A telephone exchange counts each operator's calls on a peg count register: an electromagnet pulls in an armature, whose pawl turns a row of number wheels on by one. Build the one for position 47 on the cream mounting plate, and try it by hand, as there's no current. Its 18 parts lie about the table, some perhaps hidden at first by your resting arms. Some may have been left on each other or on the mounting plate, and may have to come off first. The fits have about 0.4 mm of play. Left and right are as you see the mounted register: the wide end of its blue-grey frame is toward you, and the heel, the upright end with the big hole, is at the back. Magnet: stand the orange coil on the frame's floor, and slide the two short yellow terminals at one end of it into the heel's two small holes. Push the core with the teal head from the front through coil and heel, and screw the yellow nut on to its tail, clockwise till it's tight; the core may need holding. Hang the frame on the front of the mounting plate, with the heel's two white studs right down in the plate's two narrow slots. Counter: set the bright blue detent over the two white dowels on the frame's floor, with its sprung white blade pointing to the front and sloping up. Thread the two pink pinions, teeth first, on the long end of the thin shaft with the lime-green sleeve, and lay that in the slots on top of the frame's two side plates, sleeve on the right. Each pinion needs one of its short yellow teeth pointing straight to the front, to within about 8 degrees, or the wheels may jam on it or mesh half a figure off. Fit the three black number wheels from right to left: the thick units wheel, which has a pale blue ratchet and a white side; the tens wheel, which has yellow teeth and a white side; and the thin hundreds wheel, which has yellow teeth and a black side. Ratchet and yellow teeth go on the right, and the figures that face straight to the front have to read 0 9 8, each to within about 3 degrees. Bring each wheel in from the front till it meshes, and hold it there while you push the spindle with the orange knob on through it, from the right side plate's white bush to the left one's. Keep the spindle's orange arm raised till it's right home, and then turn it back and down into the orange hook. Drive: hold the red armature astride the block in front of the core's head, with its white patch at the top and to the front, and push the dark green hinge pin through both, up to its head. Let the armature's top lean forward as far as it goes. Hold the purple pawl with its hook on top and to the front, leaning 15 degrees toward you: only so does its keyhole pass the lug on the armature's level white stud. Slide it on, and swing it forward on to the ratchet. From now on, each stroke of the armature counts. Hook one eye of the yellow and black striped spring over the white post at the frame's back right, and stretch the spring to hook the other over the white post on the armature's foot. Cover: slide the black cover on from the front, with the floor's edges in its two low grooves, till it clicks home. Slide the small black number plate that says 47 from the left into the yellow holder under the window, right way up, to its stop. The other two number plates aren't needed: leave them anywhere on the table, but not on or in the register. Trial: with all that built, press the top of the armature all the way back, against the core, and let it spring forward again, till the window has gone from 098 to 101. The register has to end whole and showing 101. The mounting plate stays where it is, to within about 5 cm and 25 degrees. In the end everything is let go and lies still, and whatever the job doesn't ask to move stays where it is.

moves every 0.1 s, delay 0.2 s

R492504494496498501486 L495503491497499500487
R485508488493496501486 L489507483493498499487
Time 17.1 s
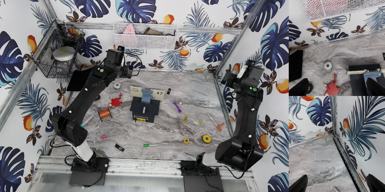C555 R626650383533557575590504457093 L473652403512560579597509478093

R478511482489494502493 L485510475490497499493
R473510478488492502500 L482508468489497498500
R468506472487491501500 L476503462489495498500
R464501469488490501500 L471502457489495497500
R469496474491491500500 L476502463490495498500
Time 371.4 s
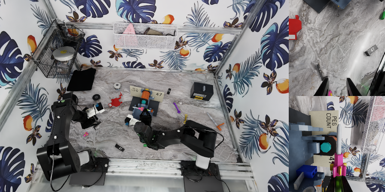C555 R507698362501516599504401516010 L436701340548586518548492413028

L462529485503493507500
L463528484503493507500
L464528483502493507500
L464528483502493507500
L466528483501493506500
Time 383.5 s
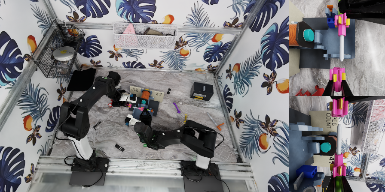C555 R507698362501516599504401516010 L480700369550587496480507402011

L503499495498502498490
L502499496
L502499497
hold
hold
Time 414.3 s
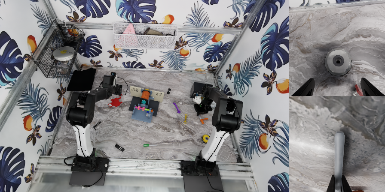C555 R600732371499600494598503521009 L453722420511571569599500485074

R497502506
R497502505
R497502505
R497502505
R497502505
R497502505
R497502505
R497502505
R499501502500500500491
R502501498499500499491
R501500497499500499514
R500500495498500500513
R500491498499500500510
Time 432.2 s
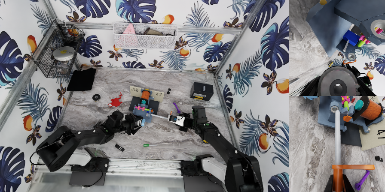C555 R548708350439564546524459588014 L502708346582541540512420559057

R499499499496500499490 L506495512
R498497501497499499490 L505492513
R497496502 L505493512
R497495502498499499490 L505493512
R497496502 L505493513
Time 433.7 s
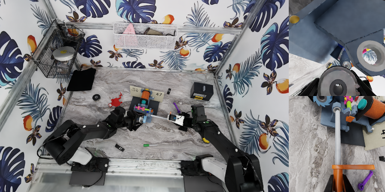C555 R547708349439567542523464591014 L505708352582542538513421559057

hold
hold
hold
R500499499
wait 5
R498499500
R496499501
R494499502
R494499503
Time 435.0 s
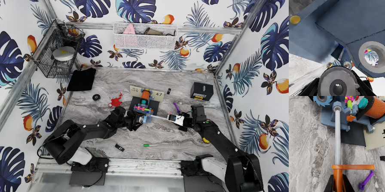C555 R547709349439568541523465591014 L505708351582543538513421560057

R494499504
R493498505
R494498505
R494497505
R494497505
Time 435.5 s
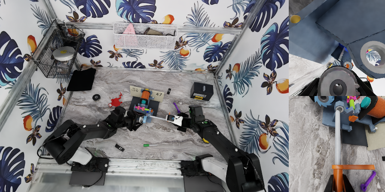C555 R546709348441569541523466591014 L505708351582543538513421560057

R494497505
R495496505502499502490
R494496505502499502490
R495496504502499502490
R495496504503498502490
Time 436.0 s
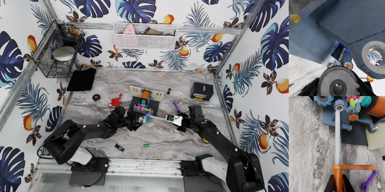C555 R546709349441570541524466591014 L505708351582543538513421560057

R495495504503498502490
R495495504503498502490
R495495504503498502490
R495495504503498502490
R495495504503498502490
R495495504503498502490
R495495504503498502490
R497494503503498501490
R500494502504497501490
R502493502504497501490
R504493501504497501490
R504493501503498502490
R502493500503498502490
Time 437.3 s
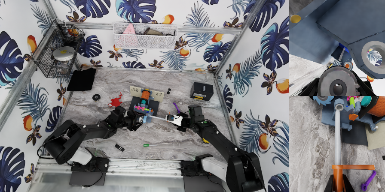C555 R546710349442570542523465591014 L505708351582543538513421560057

R502493499502498502490
R502494499502498501490
R501494499
R502495499
R502497498
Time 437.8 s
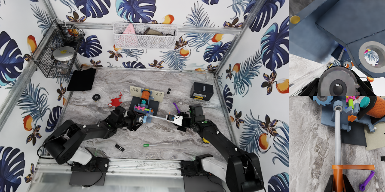C555 R546709349441569542522464591014 L505708351582543538513421560057

R502500498
R501501498
R501502498
R501503498
R501503498
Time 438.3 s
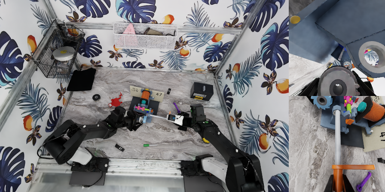C555 R546707349439567543522462590014 L505708351582543538513421560057

R501502499
R501502500
R501502500
hold
hold
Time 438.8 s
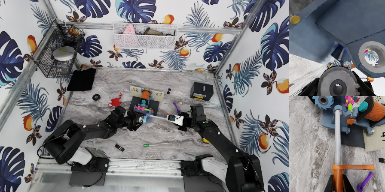C555 R546707349439568542521463591014 L505708351582543538513421560057

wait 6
R501502501
R501503502
R502504502
R502505503
R501503503
R500503502
R500502501
hold
R500502500
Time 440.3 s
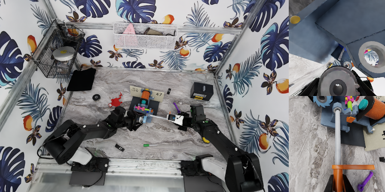C555 R547708350440568542522464591014 L505708351582543538513421560057

R501502500
R501502500
R501503499
R500502499
R500502499
R500502499
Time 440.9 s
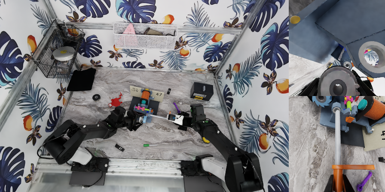C555 R547708350440568542522463590014 L505708351582543538513421560057

R500502499
hold
hold
hold
hold
R499499499
R499498499
R499498499
R500498499
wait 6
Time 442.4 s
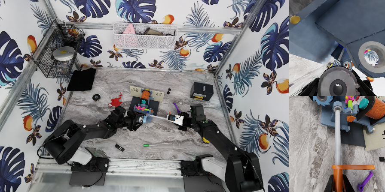C555 R547709350440568542522463590014 L505708352582543538513421560057

hold
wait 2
R498499501
R496499502
R494498502
R493498502
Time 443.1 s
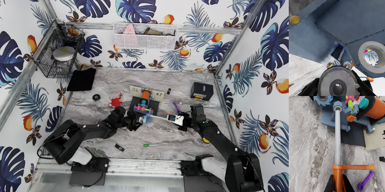C555 R547709349440568542522463590014 L505708352582543538513421560057

R493498503
R492497504
R493497504
R493496504
R493496504502499503490
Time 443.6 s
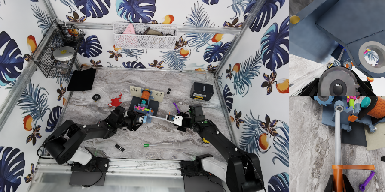C555 R546709349442570542522464591014 L505708352582543538513421560057

R493496504502499503490
R493495504502499503490
R493495504502499503490
R493496504502499503490
R494496504502499502490
R494496504502499502490
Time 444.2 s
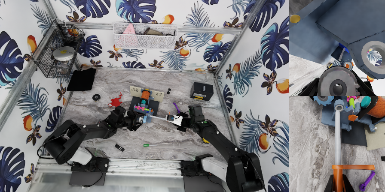C555 R546709349442570542523465591014 L505708352582543538513421560057

R494495504502498502490
R494495504502498502490
R494495504503498502490
R494495504503498502490
R494495504503498502490
R494495504503498502490
R498496503502498502490
R501496501502498502490
R504496501502498502490
R507496500501498502490
R508497499501498503490
R509498497
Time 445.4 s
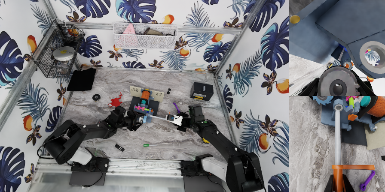C555 R546709350441569542524465591014 L505708352582543538513421560057

R507499496
R502500495
R498501495
R496501496
R495501496
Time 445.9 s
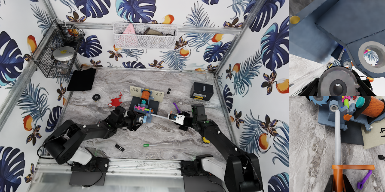C555 R548708350440567543524464590014 L505708352582543538513421560057

R497502496
R500503497
R502503497
R502503497
R502503497
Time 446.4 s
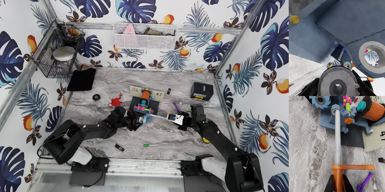C555 R546708350439567543523464590014 L505708352582543538513421560057

R502503497
R502503497
R502503497
R502503497
R502503498
R502502498
R501502499
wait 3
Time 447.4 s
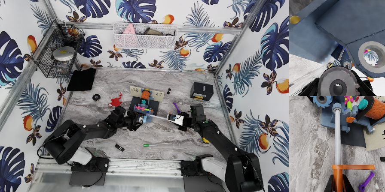C555 R547708349439568542523465591014 L505708352582543538513421560057

hold
R499500500
hold
R498500500
R498500501
R497500501
R497499502
R496499502
R495499503
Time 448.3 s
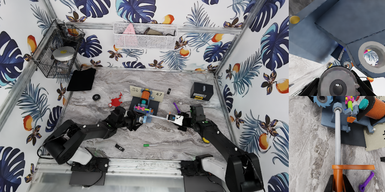C555 R546709349439568541522465591014 L505708352582543538513421560057

R495499503
R495499503
R496500502
R497500502
R498500502
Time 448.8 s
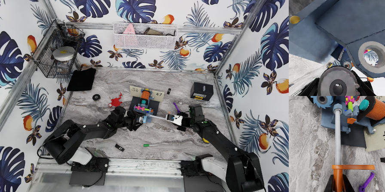C555 R545709349440568542523464591014 L505708352582543538513421560057

R498500502
R498500502
R498499501
hold
hold
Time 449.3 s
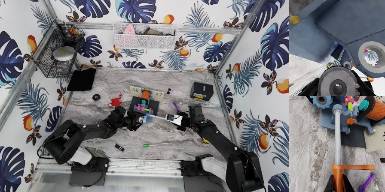C555 R545709350440568542523464591014 L505708352582543538513421560057

hold
L501499502
L501499504
L502499506
L502498508
L503497509
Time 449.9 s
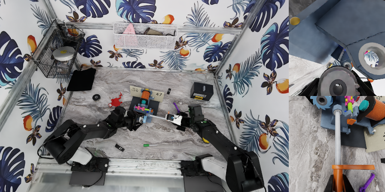C555 R545709350440568542523465591014 L505708352582543538513421560057

L503498509
L504499508
L504499507
L504499504
L504498504
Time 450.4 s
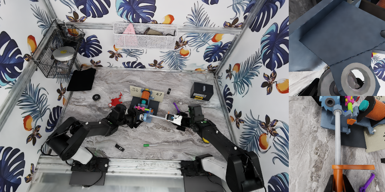C555 R545709350440568542523465591014 L506708356581543540512421560057

L504499504
L503500503
L503500501
L502500499
L502499499
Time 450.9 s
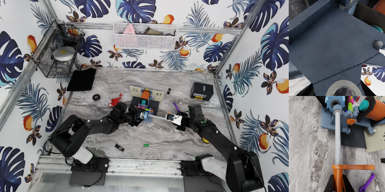C555 R545709350440568542523465591014 L506708359581543540512421561057

L502499499
L502499499
L502500498
L501501498
L500502498
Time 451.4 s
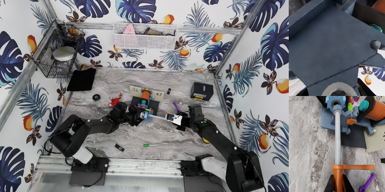C555 R545709350440568542523465591014 L507707359582542539512421559057

L500502499
hold
hold
hold
hold
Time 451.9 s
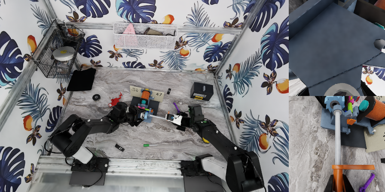C555 R545709350440568542523465591014 L507708358582543538513421560057

hold
L502501501500499499490
L503504501
L504503503
L504500503
L503498504
L503498504
L502499503
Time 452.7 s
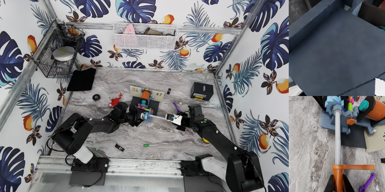C555 R545709350440568542523465591014 L507709359582543538513421560057

L502499502
L501499501
hold
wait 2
L501498501
L502497502
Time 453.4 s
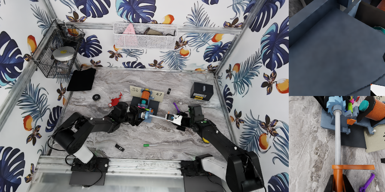C555 R545709350440568542523465591014 L508709360582542538513421560057

L501497502
L501497502
L501498501
L501498501
hold
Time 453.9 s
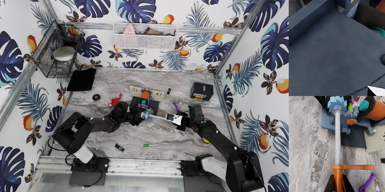C555 R544709350439568542523465591014 L508709360582542539512421560057

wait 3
R499500501
R498500502502500500490
R498500502
R498500502
R497500502503500500490
R497500503503500499490
R497500502504500500490
R497501502504500500490
R497501502504500500490
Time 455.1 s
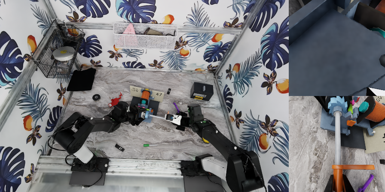C555 R544708350440568542522463590014 L508709360582542538512421560057

R497501502504500500490
R497502502504500500490
R497502502504501500490
R494502503503501501490
R493502503
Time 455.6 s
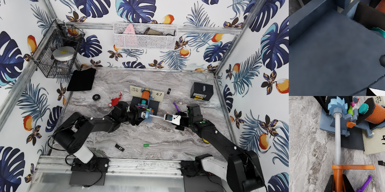C555 R543708351440567544521460589014 L508709360582542538512421560057

R493502503
R491502503
R489501503
R489502503
R494501502
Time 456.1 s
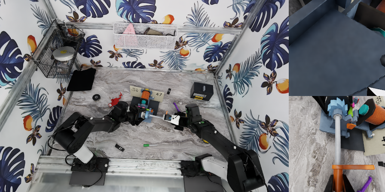C555 R541708351440567544521460589014 L508709360582542538512422561057

R496501502
R497501502
R497501502
R498501502
R498501501
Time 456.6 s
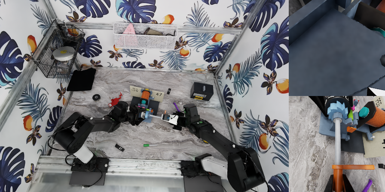C555 R540709351440567544522460589014 L508709360582542538512422561057

R499501501
hold
hold
hold
hold
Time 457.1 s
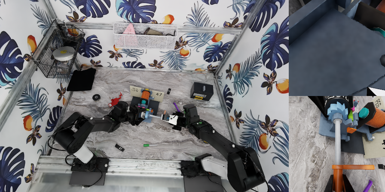C555 R539709351440566545522460589014 L508709360582542538512422561057

R497500503
R494499504502501499490
R491499504
R491499505
R494499504
R494500503
R492500503501500499490
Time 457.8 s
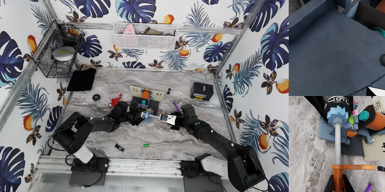C555 R536709352440565546522458588014 L508709360582542538512422561057

R492500503
R495500502
R496500502
R498500502
R498500502
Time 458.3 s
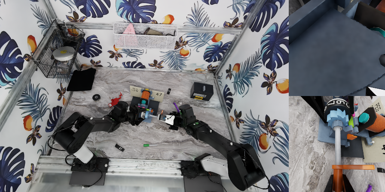C555 R535709352440565547522457588014 L508709360582542538513421561057

R498500501
R498500501
R498500501
R499500501
R499500501
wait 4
R500500501
R501501501500501500490
R502502500499501500514 L500500499500499500514
R502503499499500499509 L500501499500500500508
R506501495498500499507 L493500494499500501505
R512504487495500497500 L485502487496502502500
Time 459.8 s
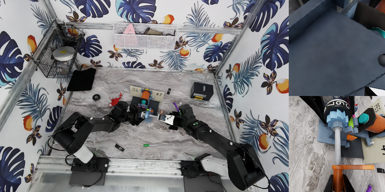C555 R534708353439563549523455586024 L508708361582541540511420559067

R519501482493501496500 L476492482498502501500
R525498479492502495500 L467485478500502501500
R532503479489506494540 L471476483506502499510
R536509479485510493540 L479470488511503498510
R533513480484511493531 L488482487508504500506
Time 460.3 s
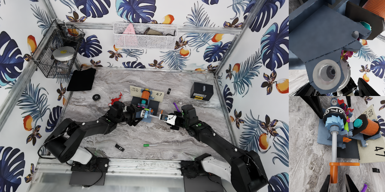C555 R537703350439562550525456586042 L502698359583536543508417555068

R533514481483513493511 L491489485507505501500
R535514483483515493506 L492488485507505500500
R532513486485515493500 L492493486505505501500
R533513485484516493500 L493489487507505500500
R535513484483517492500 L493486488508505500500
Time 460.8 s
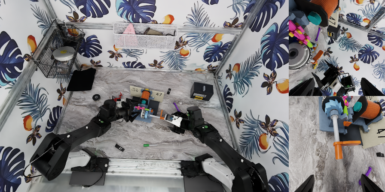C555 R546705346447569549535466587073 L499681358585520548502407536074

R532511485485515493500 L494490489507504500500
R534511484485515493500 L494484489509504500500
R536513481484516493500 L495480491510504499500
R532511483485514493500 L496487492507504500500
R532511481484515493500 L497496494503504501500
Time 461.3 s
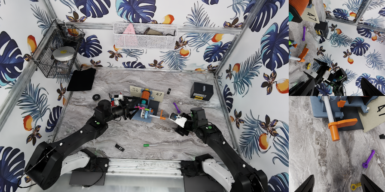C555 R554707344457576548548475584073 L498670356587508549497402521074

R534511480483516493500 L499506495499504503500
R540512479481519492500 L499511495497503503500
R541512477480520492500 L499512495497503503500
R541512475480520492500 L499513496497503503500
R541514473479520492500 L499513496497503503500
